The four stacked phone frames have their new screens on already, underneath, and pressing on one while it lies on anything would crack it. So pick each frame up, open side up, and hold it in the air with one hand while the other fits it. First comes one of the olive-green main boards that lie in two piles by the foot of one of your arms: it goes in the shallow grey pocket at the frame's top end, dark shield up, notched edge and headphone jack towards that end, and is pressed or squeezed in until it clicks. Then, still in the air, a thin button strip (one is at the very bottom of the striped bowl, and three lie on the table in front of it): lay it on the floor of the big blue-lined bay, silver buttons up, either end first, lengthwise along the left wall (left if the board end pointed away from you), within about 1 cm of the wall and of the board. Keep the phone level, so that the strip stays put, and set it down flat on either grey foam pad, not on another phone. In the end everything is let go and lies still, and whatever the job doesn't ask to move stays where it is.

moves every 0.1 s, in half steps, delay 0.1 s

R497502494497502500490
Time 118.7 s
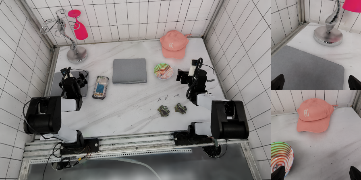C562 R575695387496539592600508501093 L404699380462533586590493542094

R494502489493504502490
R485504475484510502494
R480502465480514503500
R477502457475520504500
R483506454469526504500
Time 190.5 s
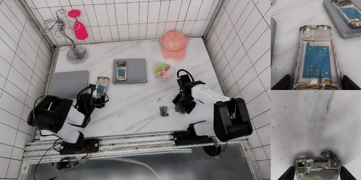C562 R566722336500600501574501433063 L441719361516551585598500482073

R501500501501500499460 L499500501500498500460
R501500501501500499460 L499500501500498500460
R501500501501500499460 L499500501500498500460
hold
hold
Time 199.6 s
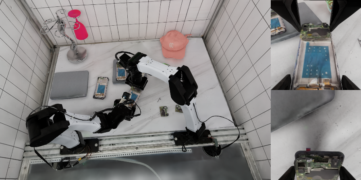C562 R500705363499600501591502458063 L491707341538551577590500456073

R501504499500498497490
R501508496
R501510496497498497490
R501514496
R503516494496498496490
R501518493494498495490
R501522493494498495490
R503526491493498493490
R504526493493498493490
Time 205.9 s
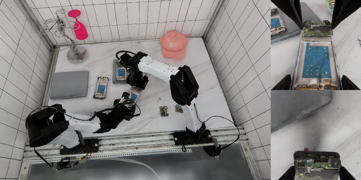C562 R501704363499600502591502459063 L490707341538551577590500456073

hold
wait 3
R500502497
R498502496499502499490
R497504494
R496506493
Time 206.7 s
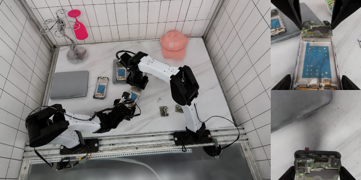C562 R501704363498600502591502459063 L491707341538551577590500456073

R496508493
R497508494
R497510494
R497510494
R497508494
R497508494
R497510494
R497508494
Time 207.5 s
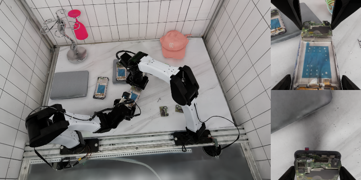C562 R501704363498600502591503458063 L491707341538551577590500456073

R498508496
R500508497
R501508499
R501508499
R501508499
R501508499
R503508497
R503508497
R501508499
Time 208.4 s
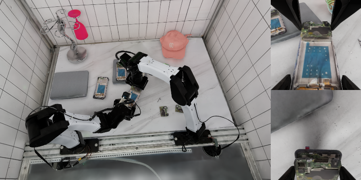C562 R501704363498600502591502458063 L491707341538551577590500456073

R500504500
hold
hold
hold
hold
hold
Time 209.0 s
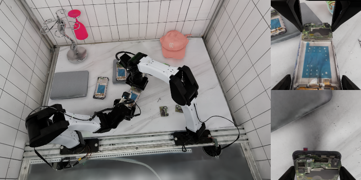C562 R501705363499600502590502457063 L490707341538551577590500456073

hold
R500502500
R500504500500502500490
R500506500
R501510499499502499490
R501508499
R501508499
R501504499
R501504499
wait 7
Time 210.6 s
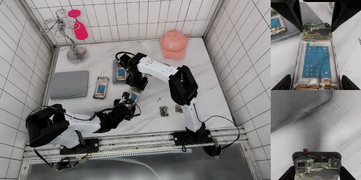C562 R501706363499600502590502457063 L490707341537551577590500456073

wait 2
R501504499
R501506499497500497490
R500508497
R501508496
R501502496 L501496501
R503504497497498497490 L501496501
R503504497 L501496501
R503504497 L501496501
R503502497 L501494501
R500500500500500500490 L501494501
L501496501
L501494501
L501496501
R500500500500500500514 L501496501
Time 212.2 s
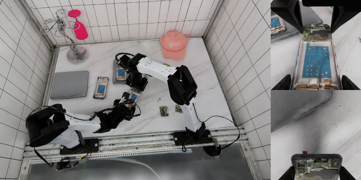C562 R501707362500600501590501457063 L490708341537552577590501456073

R500500500500500500511 L501496501
R500500500500500500510 L501496501
L503496500
L503496500
L503496500
L501496501
L503496500
R499486501 L503496500
R499472501 L501496501
R500442500501500501500 L501496501
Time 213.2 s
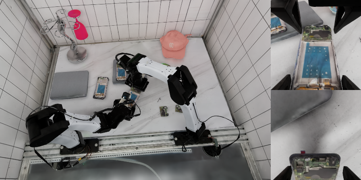C562 R501707362500600501590500457073 L490707341537551577590500456073

R504418498503500503500
R535434486501502501500 L496508496
R563454477499504501500 L493520490495502509490
R577466471 L491524489493502510490
R580470479502506504500 L490524490493502510490
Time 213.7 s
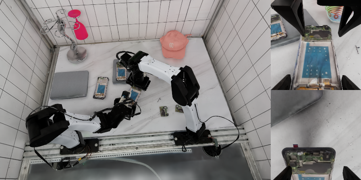C562 R507702359502600498589497455073 L492704342539546579590497457073

R577480485504506507500 L489522495493502510490
R582488483506504508500 L490520493495502509490
R555484491509502508500 L493516496495502506490
R551486496510500510500 L496510496
R554494495512500511500 L497506497
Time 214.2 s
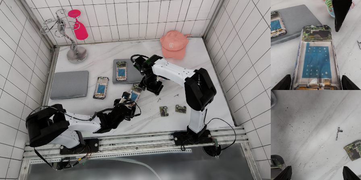C562 R521704354502600496587496451073 L491707341538550578590500456073

R570502486509502508500
R551492496509502508500
R530500506510500510500
R516510509510498510500
R519520504509498508500
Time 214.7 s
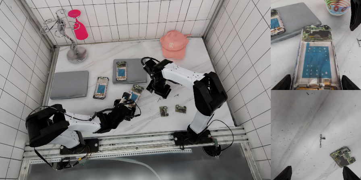C562 R531708350502600495586496449073 L491707341539551577589500455073

R517512505510498507500
R507504512512498508500
R501498517513498509500
R501496517512498508500
R500496514510498507500
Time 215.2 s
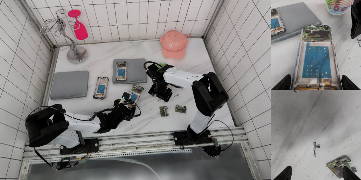C562 R534715349501600496586497449073 L491707341539551577589500455073

R502496513509498505500
R500498511509498505500
R502500510506498505500
R502496510506498505500
R502492510504498504500
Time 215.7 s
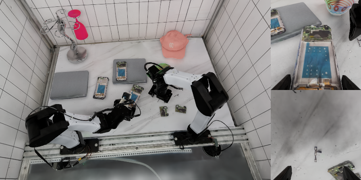C562 R534717350500600497586499449073 L491707341539551577589500455073

R503490508
R503490508
R504490507
R504490507
R503490506
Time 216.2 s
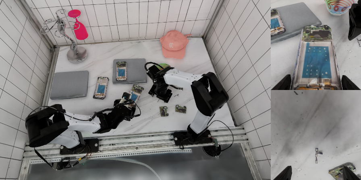C562 R534718350499600498586499449073 L491707341539551577589500455073

R502490504
R499490504
R499490501
R499492501
R499494501
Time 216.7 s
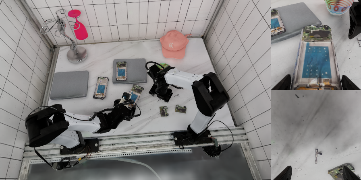C562 R534717351498600499587501450073 L491707341539551577589500455073

hold
hold
hold
R500500500500502500460
R500500500500502500460
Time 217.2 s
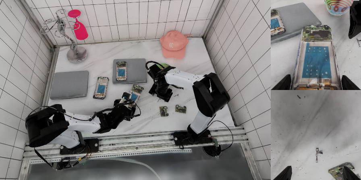C562 R534716351498600499587501450055 L491707341539551577589500455073

R500500500500502500468
R500500500500502500488
R500500500500502500494
hold
hold
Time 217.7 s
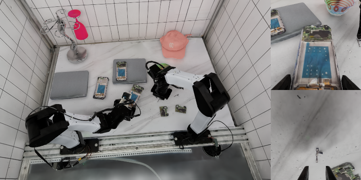C562 R534716351498600499586501450023 L491707341539551577589500455073

hold
R500510500
R500518503499502499500
R500520503
R501526501
R503532500
R504536498
R503536497
R501534499
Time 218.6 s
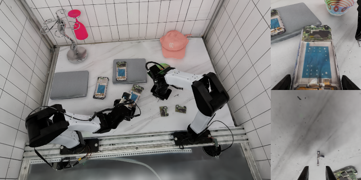C562 R534719351498600500586502450023 L491707341539551577589500455073

R501534499
R501530499
R503524497
R503520497
R503518497
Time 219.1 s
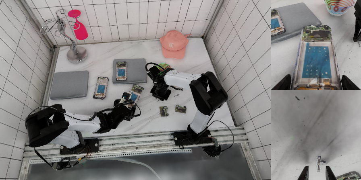C562 R534721352498600500586502449023 L491707341539551577589500455073

R504518496
R504518496
R504516496
R503510497
R500504500
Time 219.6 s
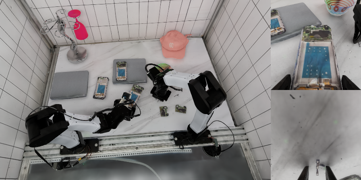C562 R534723351499600499586500449023 L491707341539551577589500455073

hold
hold
hold
R500502500500502500476
R500504500500502500476
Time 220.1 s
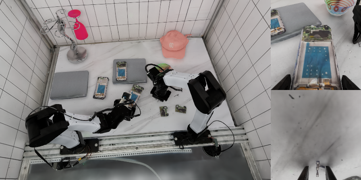C562 R534723351499600499586501449016 L491707341539551577589500455073

R500504500500502500492
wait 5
R501488499
R501472499
R499442499
R496414499
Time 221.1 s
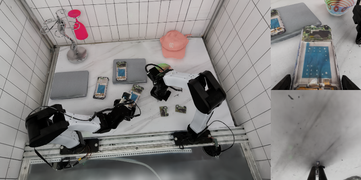C562 R534723351499600498586500448003 L491707341539551577589500455073

R476386505501498501498
R462374503
R445396498499496501498
R433424487494494500498
R430450484491494497498
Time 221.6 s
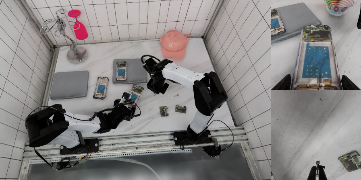C562 R525704355496600501586504450003 L491707341539551577589500455073

R426470485490496496498
R422476487491496497498
R416474490496496499498
R440476491
R442476492497498500498
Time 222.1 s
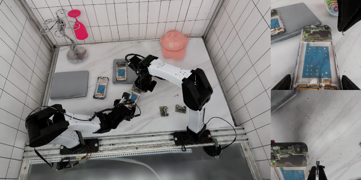C562 R510702355497600498588502453003 L491707341539551577589500455073

R438476494496498499498
R423476497496496502498
R440478491497494500498
R454484487496496499498
R464486488
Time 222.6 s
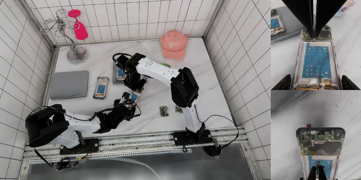C562 R496701355496600497589503455003 L491707341539551577589500455073

R459490491496498499498
R470490488
R484498485
R495502487
R495506490
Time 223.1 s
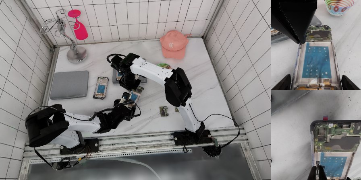C562 R491702356496600496589502455003 L491707341539551577589500455073

R495508490
R495512490497496497498
R495514490
R495514490
R495514490
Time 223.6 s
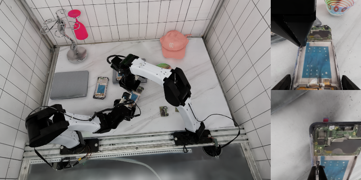C562 R491705356497600495589501455003 L491707341539551577589500455073

R495508490
R494502492
R494498492
R495498490
R495498490
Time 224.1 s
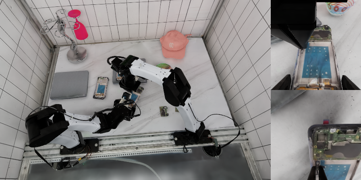C562 R491706356497600495589501455003 L491707341539551577589500455073

R495498490
R497498492
R498498493
hold
hold
hold
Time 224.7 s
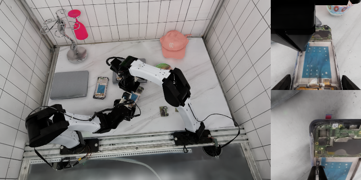C562 R490706354497600494590500456003 L491707341539551577589500455073

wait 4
R503498500501500499498
hold
R503500500504500498498
R504500498
R504500498
R503496503507502501498
R500492506509502503498
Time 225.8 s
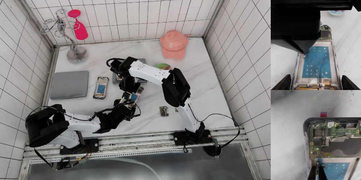C562 R491707353499600493590498456003 L491707341539551577589500455073

R499490507509502503498
R500486508509502503498
R500486508509502503498 L501496501
R499486507509502503498 L501496501
R499486507506502503498
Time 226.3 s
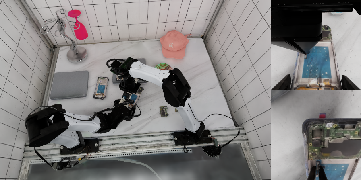C562 R491707353499600495590499456003 L491707341539551577589500455073

R496490504
R497494503
R497496503
R497496500
R497496500
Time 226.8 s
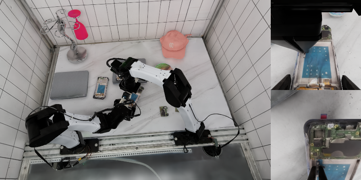C562 R491706354498600496590500456003 L491707341539550577590499455073

R497496500
R497496500
hold
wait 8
R501502499500500500514
R501500499500500500506
